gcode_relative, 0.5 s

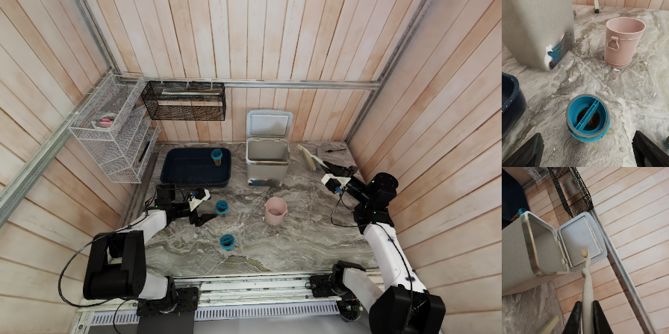R 326 -263 317, 82 58 1, 28 -40 87, 9. L 301 156 112, 27 -87 -41, -96 -29 -1, 84. Camera -92 52 865, 61 -8 -79, -9 -100 3

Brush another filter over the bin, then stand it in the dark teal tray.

T1 G91 G1 X0.0 Y0.0 Z0.0 A0.0 B0.0 C0.0 S0.0
T2 G91 G1 X12.4 Y-21.5 Z-16.3 A-0.6 B-1.1 C0.9 S84.3
